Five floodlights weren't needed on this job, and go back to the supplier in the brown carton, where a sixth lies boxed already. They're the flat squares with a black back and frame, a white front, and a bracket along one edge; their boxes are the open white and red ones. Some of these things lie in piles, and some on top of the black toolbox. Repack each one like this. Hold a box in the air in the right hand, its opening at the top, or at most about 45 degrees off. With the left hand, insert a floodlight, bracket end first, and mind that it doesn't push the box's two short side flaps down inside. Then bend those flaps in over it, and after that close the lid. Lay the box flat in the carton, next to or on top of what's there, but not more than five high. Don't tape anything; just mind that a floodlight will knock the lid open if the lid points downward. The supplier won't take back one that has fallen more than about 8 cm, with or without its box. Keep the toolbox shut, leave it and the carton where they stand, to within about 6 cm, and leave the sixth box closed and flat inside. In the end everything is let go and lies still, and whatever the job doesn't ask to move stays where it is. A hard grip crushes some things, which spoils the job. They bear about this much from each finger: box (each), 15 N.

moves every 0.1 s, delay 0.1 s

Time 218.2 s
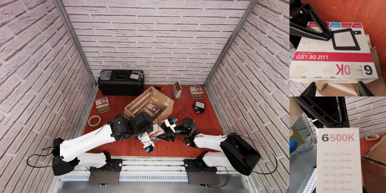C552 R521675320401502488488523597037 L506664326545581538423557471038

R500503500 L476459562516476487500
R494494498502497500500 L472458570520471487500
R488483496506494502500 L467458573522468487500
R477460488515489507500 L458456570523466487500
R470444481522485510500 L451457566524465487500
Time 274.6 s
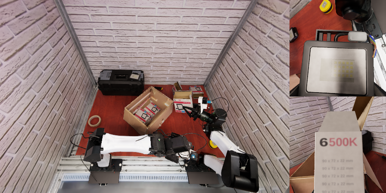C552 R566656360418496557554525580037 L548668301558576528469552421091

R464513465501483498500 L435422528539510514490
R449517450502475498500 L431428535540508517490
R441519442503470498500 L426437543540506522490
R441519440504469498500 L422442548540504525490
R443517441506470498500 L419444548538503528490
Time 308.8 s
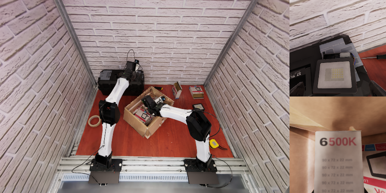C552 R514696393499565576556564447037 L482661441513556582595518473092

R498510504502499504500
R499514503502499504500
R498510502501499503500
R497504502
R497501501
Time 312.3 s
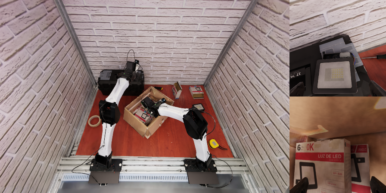C552 R521705387512577563566541437087 L482661441513557581595518473092

hold
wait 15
R499489501499500498500
R499478501497500496500
R497464502500500499500
R498456502503500502500
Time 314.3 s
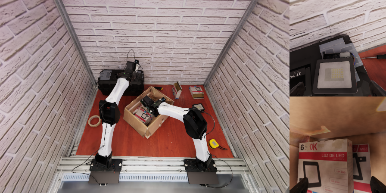C552 R519699389511577563566542437087 L482661441513557581595518473092

R501461499507501507500
R499456500513501513500
R496450502518501519500
R492448505521501522500
R488449508523500523500
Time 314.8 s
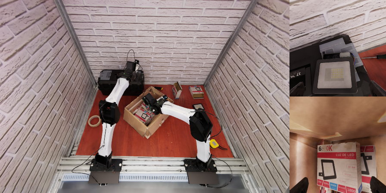C552 R520690388503571571560555442087 L482661441513557581595518473092

R485451509523500524500
R487459507518500518500
R490465506513500513500
R493471504509500509500
R497477502507500506500
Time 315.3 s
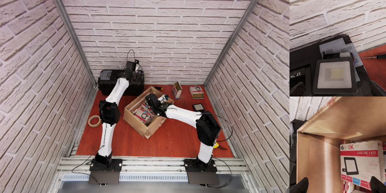C552 R516682390492558581549573452087 L482661441513557581595518473092

R499480500505500504500
R500481499505500504500
R500483499504500503500
R500488500503500502500
R500496500
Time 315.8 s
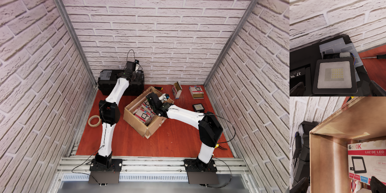C552 R516677390489554583545577456087 L482661441513557581595518473092

R500502500
R501503500
R501503500
R501503500
R501503500
R500503500
R500503500
R500503500
R500503500
R500503500
R500503500
R500503500
R500503500
R500503500
R500503500
R500503500
R501493498501500500500
R502482497502500502500
R504460493504500505500
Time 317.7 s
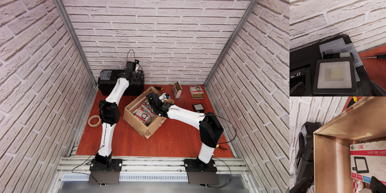C552 R516677390490554584546577456087 L482661441513557582595518473092

R506438490507500508500
R521425498509496502471
R535421508511492495471
R551441520509487484485
R561463529507483474500
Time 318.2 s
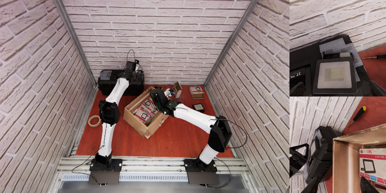C552 R525658391488547588550579464058 L482661441513557582595518473092

R560485532505479468500
R555498529505476465500
R549513526505474465500
R545519526507473467500
R539524526510473471500
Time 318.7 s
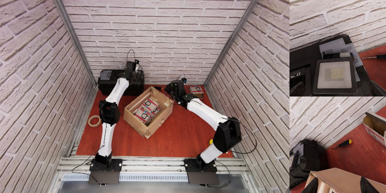C552 R554665404494552585584549476058 L482661441513557582595518473092

R534528528512474474500
R529535529513476476500
R526540530513477477500
R526541530514478478500
R527537531515479478500
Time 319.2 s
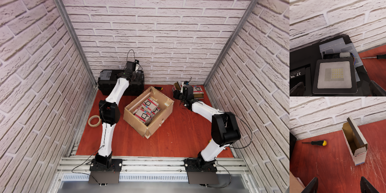C552 R574689412492554584598518498058 L482661441513557582595518473092

R522524529516481482500
R517514526516483484500
R505497519515486491500
R497486514513489496500
R493481509510492499500
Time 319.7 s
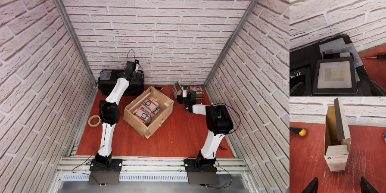C552 R583702419490549587599498513058 L482661441513557582595518473092

R493483507508494501500
R495487505505496502500
R495488505505496503500
R496490504504497503500
R498492503503498502500
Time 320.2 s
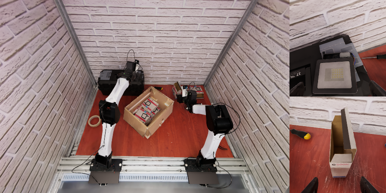C552 R581699420485544588598498517058 L482661441513557582595518473092

R500495502
R500497502
R500498501
R501498501
R501498501
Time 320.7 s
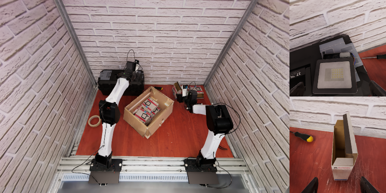C552 R581698420484543589598498519058 L482661441513557582595518473092

R501498501
hold
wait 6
R501505504
R502510508500501501500
R502515513
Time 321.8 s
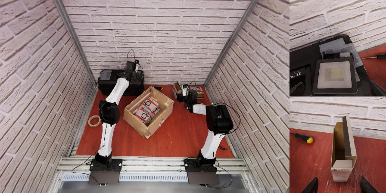C552 R581697422484542589598498518058 L482661441513557582595518473092

R501520514
R499518516
R497513517
R496509517
R496509515
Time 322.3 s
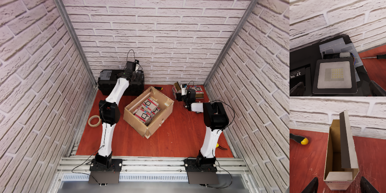C552 R581702428485543589598499518058 L482661441513557582595518473092

R496510512
R496509507
R496510506
R496510506
R495512508
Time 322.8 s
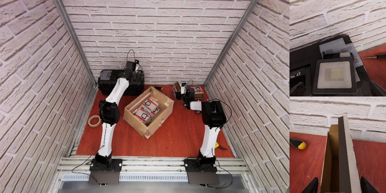C552 R581703432484542590598499518058 L482661441513557582595518473092

R495513507
R496512505
R497511502
R497510500
R497510500
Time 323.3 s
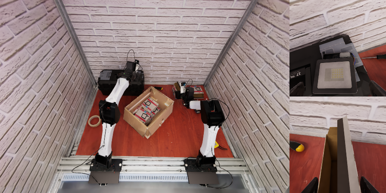C552 R581704434484541590598499517058 L482661441513557582595518473092

R497510500
R497510500
R498509499
R498506499
R498502499
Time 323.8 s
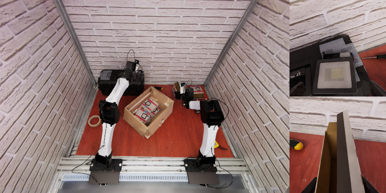C552 R581706434485543589598499517058 L482661441513557582595518473092

R498500499
R498500499
hold
hold
hold
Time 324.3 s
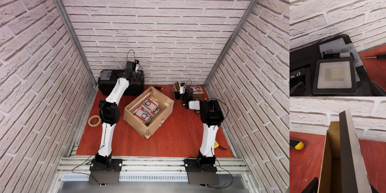C552 R580706434485543589598499517058 L482661441513557582595518473092

hold
R500500500500500501477
R500501500500500501477
R500501499500500501488
hold
hold
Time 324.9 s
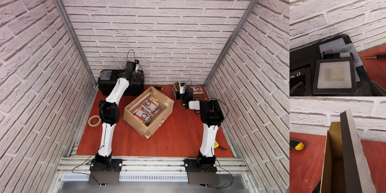C552 R580706434485542589599500517037 L482661441513557581595518473092

hold
hold
hold
hold
hold
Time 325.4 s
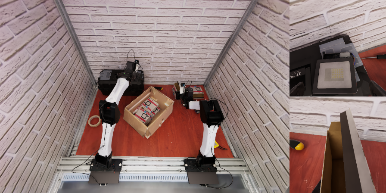C552 R580706434485542590599500517037 L482661441513557581595518473092

R501495500
R501489500
R502477485493499493500
R504466470487498487500
R508459450479495479500
R510457437475492473500
R510467429470489470500
R511479424466487468500
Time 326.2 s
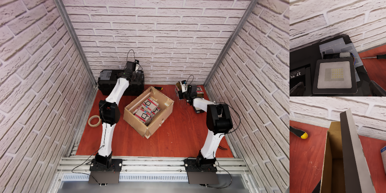C552 R583692419491561579596484523037 L482661441513557581595518473092

R512484422464485468500
R513483419463483468500
R514479418463480469500
R515476417463478471500
R515478415463477472500
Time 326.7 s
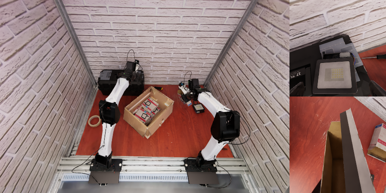C552 R586685397505587549580467550037 L482661441513557581595518473092

R516480413462476474500
R516487412462475475500
R517491413462474475500
R517508415463474476500
R518520418463474478500
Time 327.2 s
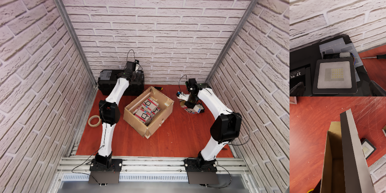C552 R589683373523596515552475582037 L482661441513557581595518473092

R518536425466476480500
R517543435469477483500
R513535456479483488500
R509526475488488493500
R507516490495493496500
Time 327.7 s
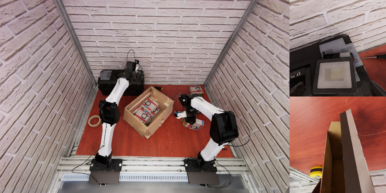C552 R593701352539592490529498596037 L482661441513557581595518473092

R505513493496495497500
R504508493496496497500
R504505492495496497500
R505503490494497498500
R505502490494497498500
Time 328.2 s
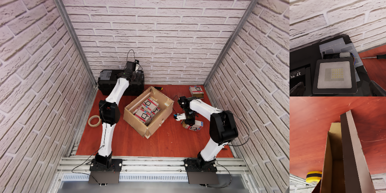C552 R594705352540592493527496596037 L482661441513557581595518473092

R504502490494497498500
R504502489494497498500
R504502489494497498500
R504502489494497498500
R504502489494497498500
R505502489494497498500
R503501496495499500500
R501501502496500502500
R500501502496500502539
R500501501496500502539
R501497497496499501521
R501494493495499501500
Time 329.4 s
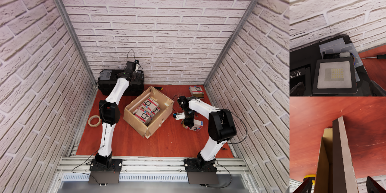C552 R593707355539592494527494596075 L482661441513557581595518473092

R502493492495499501500
R502493491494499501500
R504490490496499507500
R506489489498499514500
R507486489502499520500
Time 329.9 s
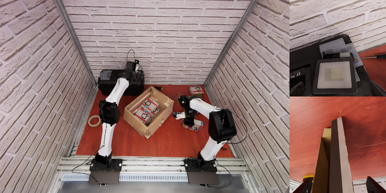C552 R594706355533594493528498596075 L482661441513557581595518473092

R505485490505498523500
R501489491506496525500
R498494494505495526500
R496500494505495526500
R495502496506495527500
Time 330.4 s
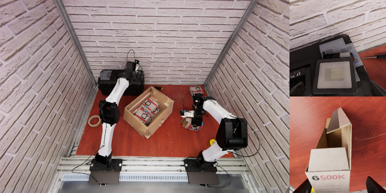C552 R599702353506600499531499595075 L482661441513557581595518473092

R494506495508495527500
R494507497509495527500
R493507498509495526500
R492505501509495524500
R491505501509495521500
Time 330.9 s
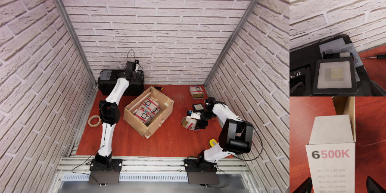C552 R602705352477597507531501595075 L482661441513557581595518473092

R490507499507495520500
R491509498505496519500
R492509498505497519500
R492506497504497516500
R491503497503497511500
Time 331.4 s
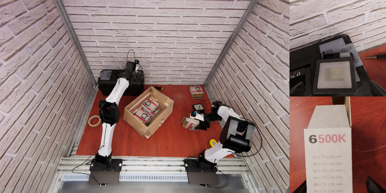C552 R603708352459590513529500596075 L482661441513557581595518473092

R490501497502498508500
R490500497501499506476
R491501496500499505476
R492501495499500504487
R492501495499500504500
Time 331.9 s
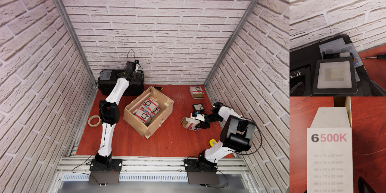C552 R602708353455588514527498596052 L482661441513557581595518473092

R494501496499500504500
R496500497
R497500498
R499500498
hold
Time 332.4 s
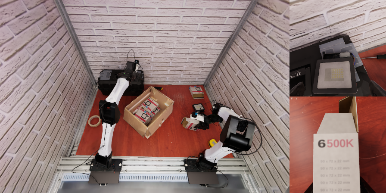C552 R600709352452587514527500596052 L482661441513557581595518473092

hold
hold
R500500499499500500483
R500500499499500499483
R500500500499500499491
hold
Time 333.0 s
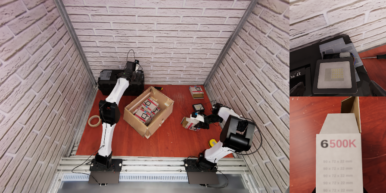C552 R600709352452587513527500596037 L482661441513557581595518473092

hold
hold
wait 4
R502500501
hold
hold
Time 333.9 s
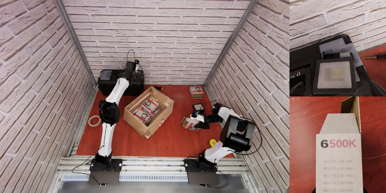C552 R600708351452587513527501596037 L482661441513557581595518473092

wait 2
L499505500
L498511501
L498515501
L498511502501499500500
L497502503503499499500
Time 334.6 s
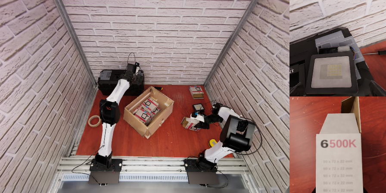C552 R600708351452587513527501596037 L482670441512560579594518472092

L497496504505499499500
L497496503504499499500
L496492502504499499500
L496489502505499499500
L496492501504499499500
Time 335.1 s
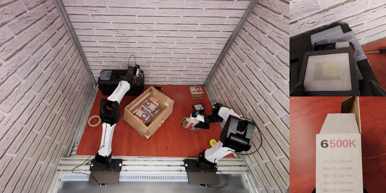C552 R600708351452587513527501596037 L483673442512559580594518472092

L495494500503499499500
L494497499
L494497498
L494497497
L494497496
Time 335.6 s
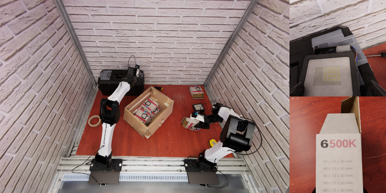C552 R600708351452587513527501596037 L483673443512556582595518473092

L494497495
L494497495
L494497496
L495497497
L497497497
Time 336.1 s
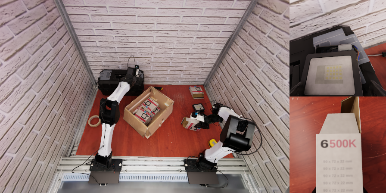C552 R600708351452587513527501596037 L481673443512556582595518474092

L499497497
L501497498
L501497499
L502497500
L502497501
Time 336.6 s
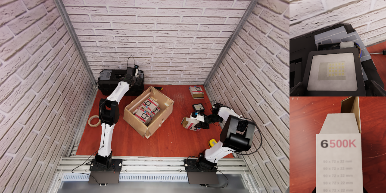C552 R600708351452587513527501596037 L481673442511557581595518474092

L502497501
L502497501
L502497501
L501497501
L501497501
L501497501
L501497501
L501497501
L500497501
L500497501
L500498501
L501498501
L498498501
L495498502
L493498503
L492498503
L492498503
L494498502
L496499502
L498499501
L499498501
